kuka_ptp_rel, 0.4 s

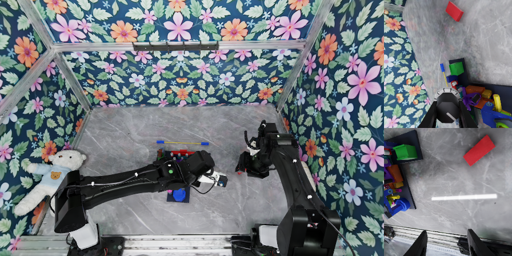R joints -3 75 66 -75 -20 10, 232 -258 165, 10 34 -94, -19 -92 -35, 50. L joints -67 102 85 -34 -24 58, 248 -100 187, 60 -37 -71, -65 29 -70, 26. Camera -119 -67 883, 62 1 -78, 0 -100 -1

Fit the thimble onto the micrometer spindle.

R: PTP_REL {A1 -6.58, A2 -13.59, A3 -7.68, A4 4.76, A5 2.10, A6 -10.24}
R: GRIP(50.1)
L: PTP_REL {A1 4.45, A2 1.39, A3 9.68, A4 -16.23, A5 8.57, A6 -10.87}
L: GRIP(15.5)
